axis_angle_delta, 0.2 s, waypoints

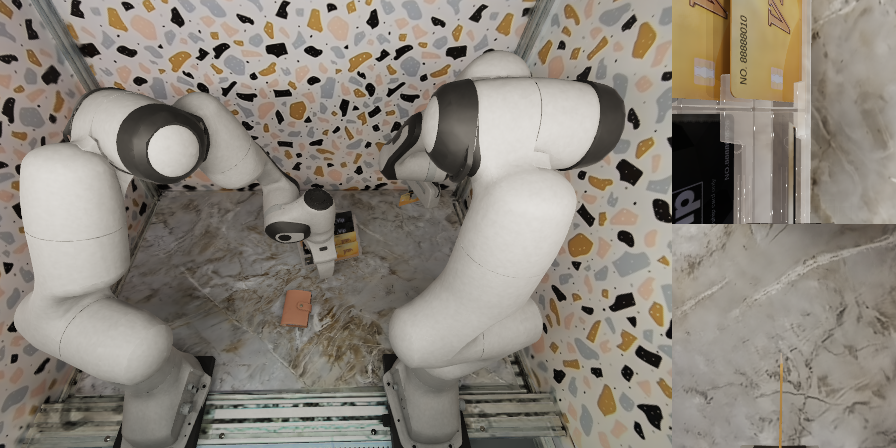R 504 -344 174, 5 -2 -100, 94 33 4, 1. L 353 -44 57, 12 3 -99, -96 -26 -12, 3. Camera -208 -72 868, 65 -3 -76, -2 -100 2

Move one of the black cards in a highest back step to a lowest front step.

right position: 0.0 0.0 0.0; gripper: 0.0
left position: 1.7 0.1 -0.1; rotation: -0.02 0.01 -1.00 0.5; gripper: 0.7
